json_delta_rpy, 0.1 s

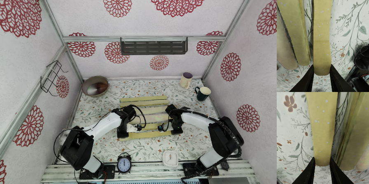R 232 -182 22, -1 -1 -100, 99 10 -1, 35. L 200 157 67, -1 1 -100, -100 -10 1, 35. Camera -119 70 892, 63 -2 -77, -3 -100 0

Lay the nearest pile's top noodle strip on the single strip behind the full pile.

{"right": {"position": {"x": -2.1, "y": -1.8, "z": 4.0}, "rotation": {"roll": -0.2, "pitch": 0.6, "yaw": 0.0}, "grip": 0.26}, "left": {"position": {"x": -1.1, "y": 1.9, "z": 1.7}, "rotation": {"roll": 0.3, "pitch": 0.5, "yaw": 0.0}, "grip": 0.26}}
